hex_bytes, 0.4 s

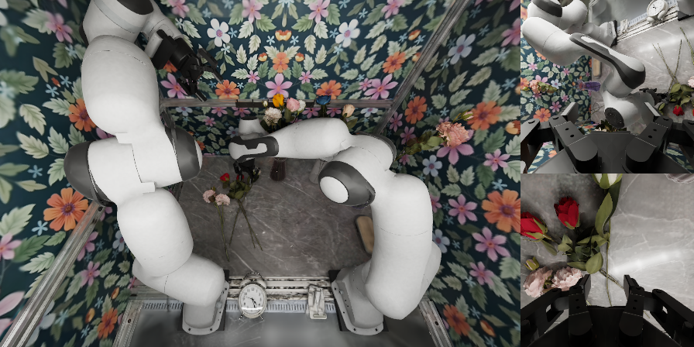R -74 770 554, -9 97 -24, 94 0 -34, 46. L -158 312 583, 64 70 -30, -74 68 0, 85. Camera 916, 0 79 61, 100 0 0

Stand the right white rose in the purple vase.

82A7EB9E67E66CE7FFB0B800800800800800800003
